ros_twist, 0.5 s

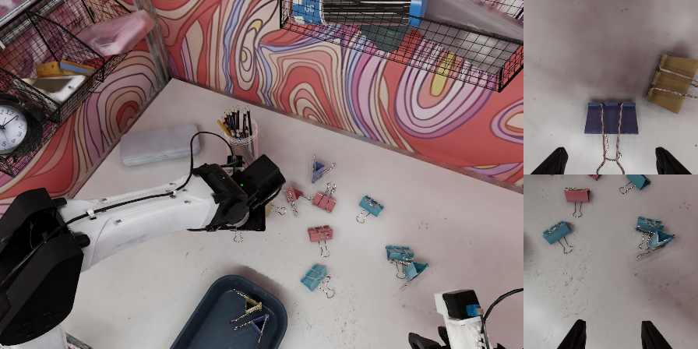R 290 -224 152, 51 36 -78, 57 -82 -1, 43. L 390 163 58, 30 15 -94, 42 -91 -1, 67. Camera 135 -10 722, 48 21 -85, 40 -92 0

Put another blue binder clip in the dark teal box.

right_twist: {linear: {x: 0.000, y: 0.000, z: 0.000}, angular: {x: 0.00, y: 0.00, z: 0.00}}
right_gripper: {position: 0.043}
left_twist: {linear: {x: 0.013, y: 0.005, z: -0.037}, angular: {x: 0.00, y: 0.00, z: 0.00}}
left_gripper: {position: 0.066}
